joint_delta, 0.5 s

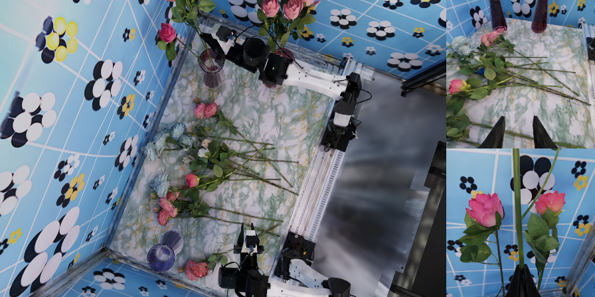R joints 2 111 105 5 9 -3, 605 -314 395, 99 -14 -2, -14 -99 7, 2. L joints 15 71 59 -67 62 79, 245 216 220, 30 -83 -47, -94 -34 0, 29. Camera 405 40 1210, 2 -6 -100, -93 -36 0

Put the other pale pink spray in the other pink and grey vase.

R498485395567498515498 L500500500500500500501
